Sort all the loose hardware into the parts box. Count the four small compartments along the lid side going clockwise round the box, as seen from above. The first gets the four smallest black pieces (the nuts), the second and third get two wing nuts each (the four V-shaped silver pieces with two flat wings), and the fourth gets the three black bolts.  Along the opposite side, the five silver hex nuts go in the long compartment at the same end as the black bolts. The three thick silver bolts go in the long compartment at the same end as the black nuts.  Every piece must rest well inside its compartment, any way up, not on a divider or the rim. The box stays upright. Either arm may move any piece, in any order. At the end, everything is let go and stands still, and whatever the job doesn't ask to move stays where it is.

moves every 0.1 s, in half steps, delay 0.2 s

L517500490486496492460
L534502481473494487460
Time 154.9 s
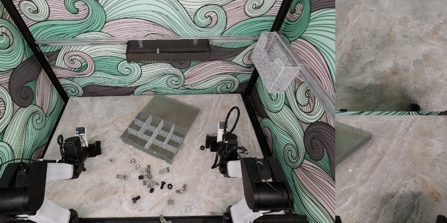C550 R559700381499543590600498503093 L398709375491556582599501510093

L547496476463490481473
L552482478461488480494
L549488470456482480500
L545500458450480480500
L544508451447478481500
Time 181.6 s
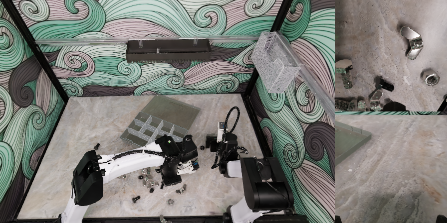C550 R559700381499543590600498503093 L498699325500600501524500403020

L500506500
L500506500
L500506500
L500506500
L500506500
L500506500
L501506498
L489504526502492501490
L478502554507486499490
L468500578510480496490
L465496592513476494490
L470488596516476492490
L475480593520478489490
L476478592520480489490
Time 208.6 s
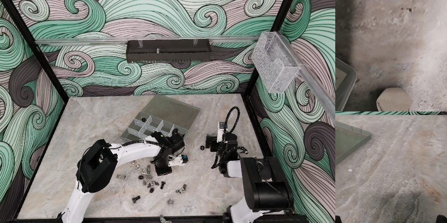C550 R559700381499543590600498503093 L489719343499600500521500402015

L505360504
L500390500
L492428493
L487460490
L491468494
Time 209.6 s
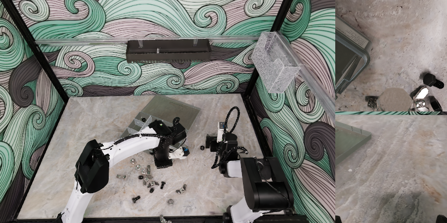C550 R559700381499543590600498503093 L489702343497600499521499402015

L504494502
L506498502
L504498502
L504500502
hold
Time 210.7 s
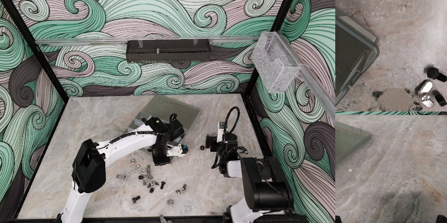C550 R559700381499543590600498503093 L487699347499600500517500401015

L455492573512550498490
L455494573512552498490
L457492575513552499490
L458490578514552497490
L460492579515552500490
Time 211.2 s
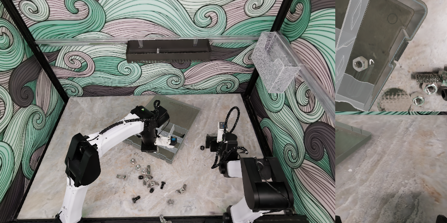C550 R559700381499543590600498503093 L477697361501600504494504400015

L463498576513550499490
L464504572513548501490
L470520563510542502490
L474534554507538503490
L485558537500530504490
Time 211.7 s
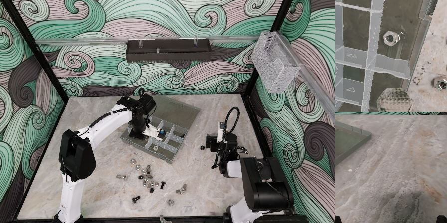C550 R559700381499543590600498503093 L468692375506599511469512406015

L494578526495524507490
L500594511487516510490
L499598502483510510490
L497592497483506510490
L497580497486504507490
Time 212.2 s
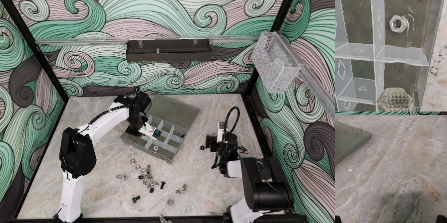C550 R559700381499543590600498503093 L465697381506599511456513411015

L497568497489504506490
L497566497489504506490
L494568493486502507490
L495570491486502507490
L495568491486502507490
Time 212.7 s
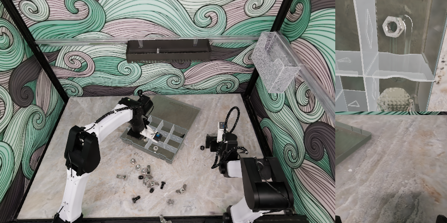C550 R559700381499543590600498503093 L465703381503600508454508411015

L494562493486502507490
L494556493489502506490
L496550494490502504490
L496542494492502503490
L496540494492502503490
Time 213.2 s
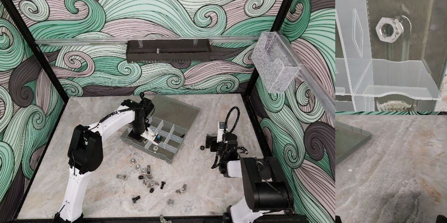C550 R559700381499543590600498503093 L465708381501600504454505411015

L496540494492502503490
L496540494492502503490
L496538494492502503514
L494530493492500503507
L496516494495500502505
L497506497
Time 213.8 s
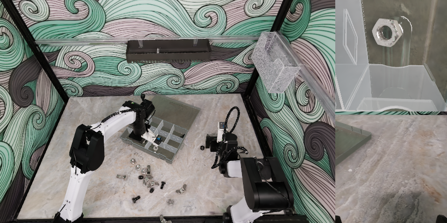C550 R559700381499543590600498503093 L465712381500600503454502411020

L500502496
L500502496
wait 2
L502460501509500495500
L504418506517500490500
L500392496520496489518
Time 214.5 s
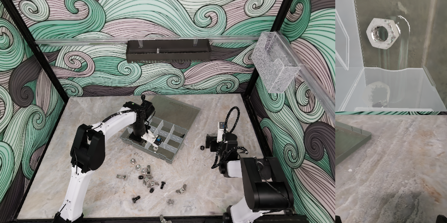C550 R559700381499543590600498503093 L464713380500600501454501411022

L496366488523492486518
L482392460518488488510
L470436436512486492500
L465480426507486492500
L472496435510486491500
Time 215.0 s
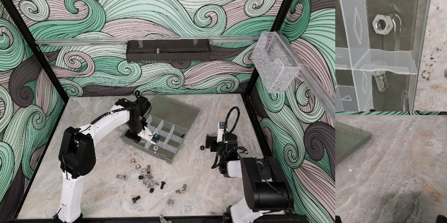C550 R559700381499543590600498503093 L462701376504600508456508411039

L481494447515484489500
L485488453519484486500
L484488455520484487500
L485490453519486486500
L488492456518486488500
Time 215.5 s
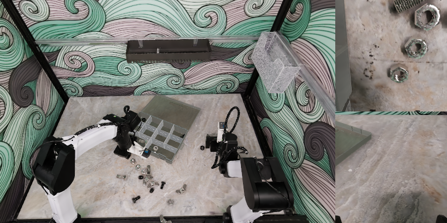C550 R559700381499543590600498503093 L451705358503600505463506407039

L495492464518488488500
L500490472516490487500
L508484490515492489500
L509484495515494491500
L509484495514494493500
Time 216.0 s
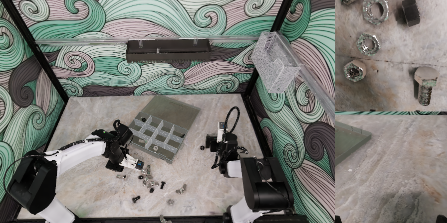C550 R559700381499543590600498503093 L445708346504600508470509405039

L505488489512494492500
L504484491511494494500
L504484495512496492500
L506484496511496494500
L506486496511496494500
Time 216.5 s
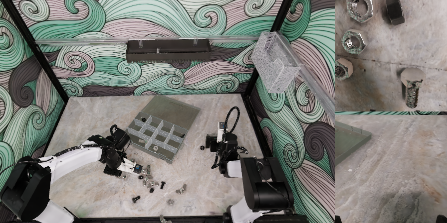C550 R559700381499543590600498503093 L444709342505599510473511404039

L506486496511496494500
L508484501511498494500
L510482506511498494500
L513480510511498494500
L513480510511498494500
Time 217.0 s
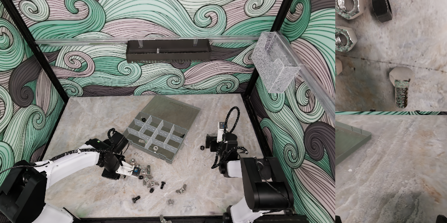C550 R559700381499543590600498503093 L442710339506599510474511404039

L511480509510500496500
L512482507509500495500
L510484508508500497500
L506490507505498498500
L502494505
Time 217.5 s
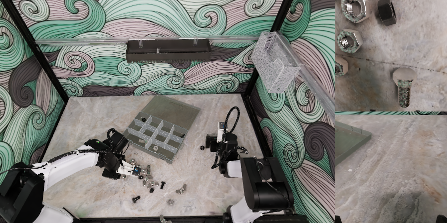C550 R559700381499543590600498503093 L443709340508599513475514404039

L502496505
L500496504
L500498504
L498498504
L500498504
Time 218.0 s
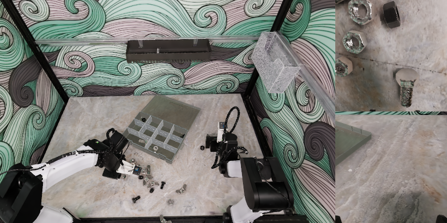C550 R559700381499543590600498503093 L444708340508599514475516404039

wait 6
L500516500494500504500
L500534496488500508500
L496552490480500511500
L490564481477500514500
L490552481480500511500
L492538484485500509500
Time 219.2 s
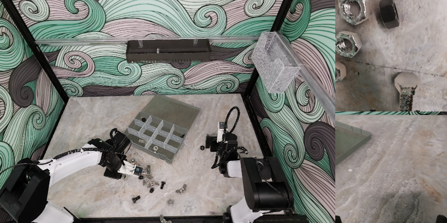C550 R559700381499543590600498503093 L443712340505599509475510404039

L494524487489500506500
L494518487491500505500
L496514490492500503500
L496512490492500503500
L496512490494500504500
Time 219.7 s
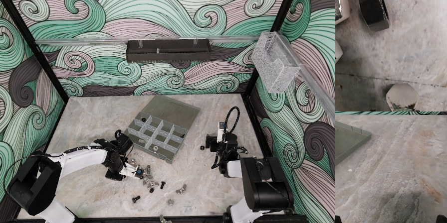C550 R559700381499543590600498503093 L443717339501600504475505403039

L496512490494500504500
L496510490494500504461
L497508492495500502461
L497504492497500501483
L497504492497500501486
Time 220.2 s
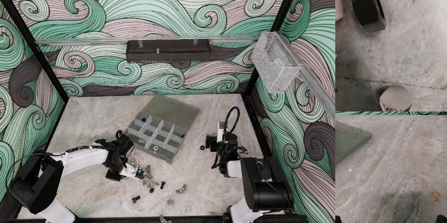C550 R559700381499543590600498503093 L443718339501600503475503403016

L496468494497500501486
L497432492497500501486
L498394495
L501366498
L497396492
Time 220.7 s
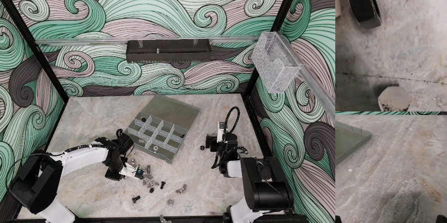C550 R559700381499543590600498503093 L443714338499600501475500403015

L490440483
L484480476492500503490
L489488480
L496488490
L498488495
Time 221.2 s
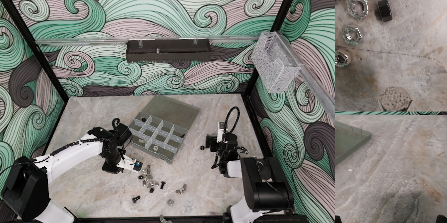C550 R559700381499543590600498503093 L443701339500600501475501403015

L499488497
L502488501
L501490503
L503494503
L503496503
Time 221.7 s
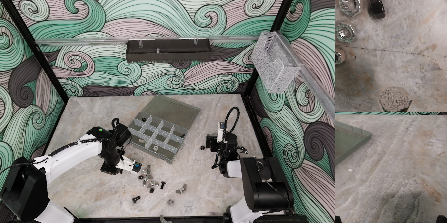C550 R559700381499543590600498503093 L442700338499600500475500403015

L503498503
hold
hold
hold
L503498529504504500490
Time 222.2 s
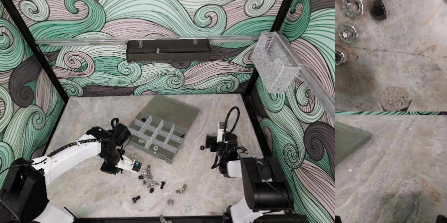C550 R559700381499543590600498503093 L443699338500600501475501403015

L505494556505506498490
L506494580507510499490
L503502588504512502490
L502510585503514503490
L502508585503516503490
L500508584503516503490
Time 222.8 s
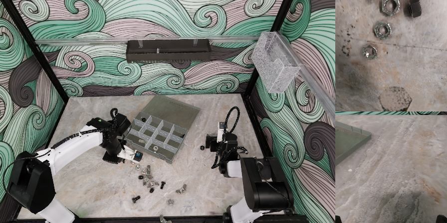C550 R559700381499543590600498503093 L445696350503600506472506404015

L500508584503516503490
L499510582502516505490
L497512581502514505490
L497512581502514505490
L497512581500514504490
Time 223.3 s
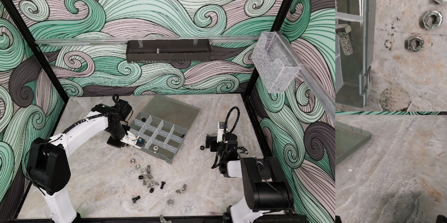C550 R559700381499543590600498503093 L447694368505599511465512407015

L496516578500514504490
L496520574500514504490
L495530561498512506490
L495536550498510506490
L494554530493508506490
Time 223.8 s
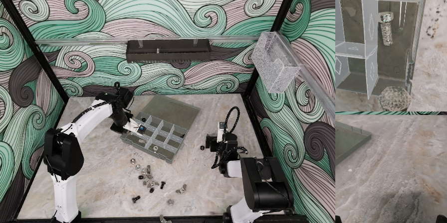C550 R559700381499543590600498503093 L449692385506599515458517411015

L491570516489506506490
L491578507486504507490
L491578505486502507490
L492572503486502507490
L493564501489502506490
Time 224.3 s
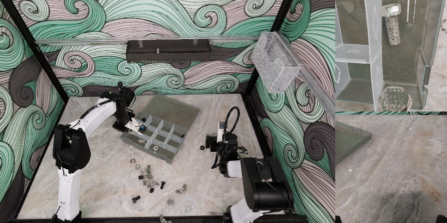C550 R559700381499543590600498503093 L448699389504599511454512412015

L492556503490502504490
L494550504491500505490
L494548504491500505490
L494546504492500503490
L493544501492500503490
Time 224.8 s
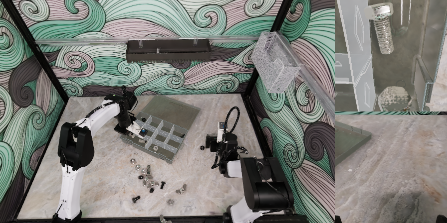C550 R559700381499543590600498503093 L448706389502600505453506412015

L493544501492500503490
L493540501494500504490
L493536501494500504490
L494532504
L494530504
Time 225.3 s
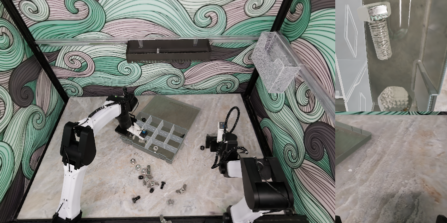C550 R559700381499543590600498503093 L448709389501600503453503412015

L492530503
L493528501
L493524501497500503514
L495514502499500502506
L497504503500500500505
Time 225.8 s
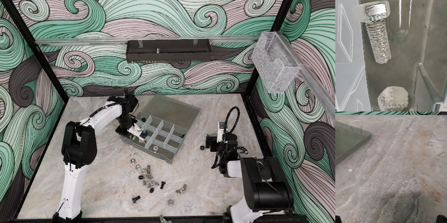C550 R559700381499543590600498503093 L448712389501600501453502412015

L497502501
L496502498
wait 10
L501464503510500497500
L502426505517500494500
L508398497520492493500
L515370489521484491500
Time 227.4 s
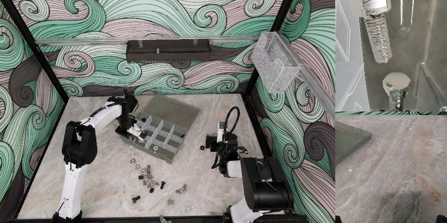C550 R559700381499543590600498503093 L447713389501600501453502412021

L524396462516478492526
L529434438508474490526
L539474421503474493515
L545494421503474493500
L545498432508472490500
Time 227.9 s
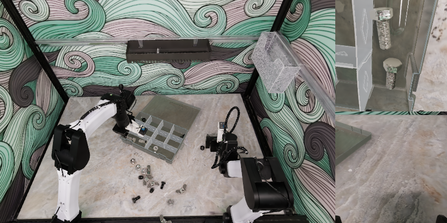C550 R559700381499543590600498503093 L448700384503600508462508408046

L544494438512470487500
L545490443514468486500
L548490446514468486500
L539484468513476488500
L535486471512478487500
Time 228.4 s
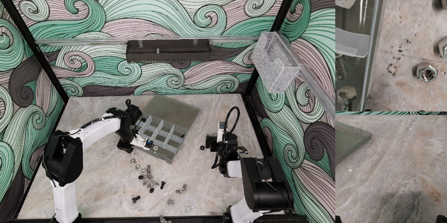C550 R559700381499543590600498503093 L454706367502600505476506403047

L531488472511478489500
L531490465509480489500
L529482475508486490500
L526480483511486489500
L523480486511488489500
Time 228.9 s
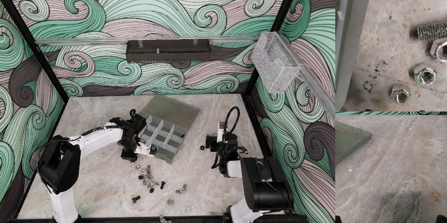C550 R559700381499543590600498503093 L457709358503600506487506401047

L521484480508490490500
L522482483508490490500
L523482486508492490500
L521482485507492492500
L521480485507492492500
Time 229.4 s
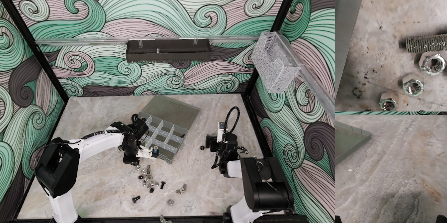C550 R559700381499543590600498503093 L459710354504600507493507401047

L520480487507492492500
L516480492509494493500
L514478497509496493500
L513478501509498493500
L512476503509498493500
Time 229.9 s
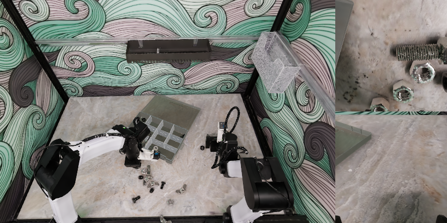C550 R559700381499543590600498503093 L460711351504600507496507400047

L511476500509498493500
L511476500509498493500
L510480502507500494500
L507488503
hold
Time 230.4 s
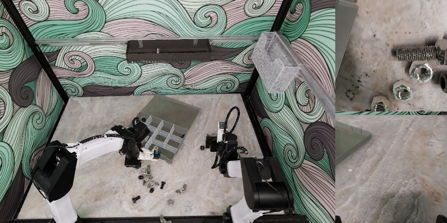C550 R559700381499543590600498503093 L461709351506599510497510401047

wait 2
L499520497496506505500
L496538494492512510500
L493554491487512512500
L490570487482510517500
L488564487483506515500
L489550489487504512500
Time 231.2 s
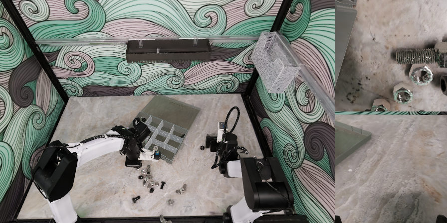C550 R559700381499543590600498503093 L462711351505600508495508400047

L494530493491504507500
L495522496493504506500
L495520496493504506500
L495520496494504504500
L495518496494504504500
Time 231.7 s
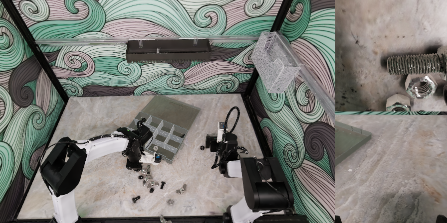C550 R559700381499543590600498503093 L461716350502600504494504400047

L495518496494504504500
L495516496494504504460
L497510497497502503460
L498502499499500502473
L498502499499500502477
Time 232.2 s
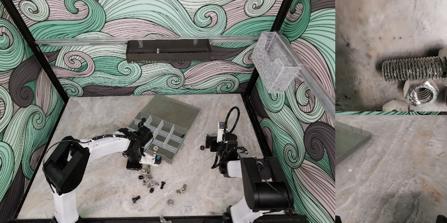C550 R559700381499543590600498503093 L461718350500600502492502400026

L498466499499500502477
L498430499499500502477
L498392499
L499366497
L493392491
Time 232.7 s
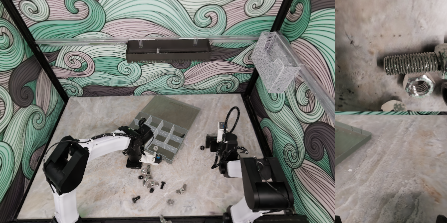C550 R559700381499543590600498503093 L461715350499600501492501400024

L488426487
L484462481
L487478484
L493478491
L495478496
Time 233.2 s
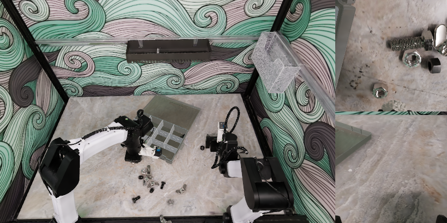C550 R559700381499543590600498503093 L461702351499600500492500400024

L497478497
L498482499
L500490500
hold
hold
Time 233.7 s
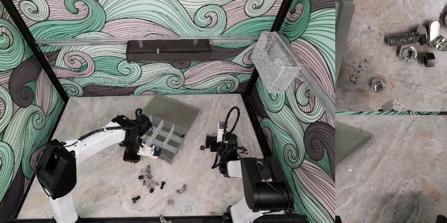C550 R559700381499543590600498503093 L460699350499600501492501400024

hold
L522498509502484496490
L543496517503470493490
L559494524506458490490
L567500527504450491490
L565510526499446491490
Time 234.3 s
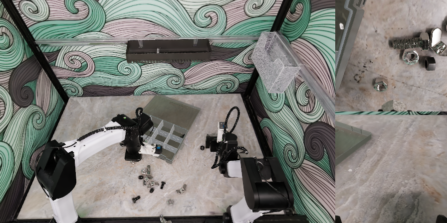C550 R559700381499543590600498503093 L463697351502600504498504400024

L566512529500442489490
L564510528498442488490
L564510528499442487490
L568508530499442487490
L566510529497442486490
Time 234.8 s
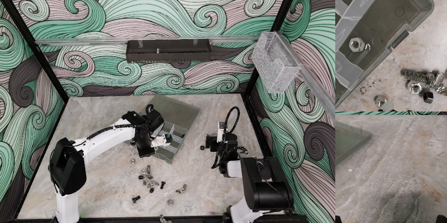C550 R559700381499543590600498503093 L475695355506599509528507404024

L568510530497442486490
L566512529497442486490
L565516526495444485490
L563520526495446485490
L555530524494448487490
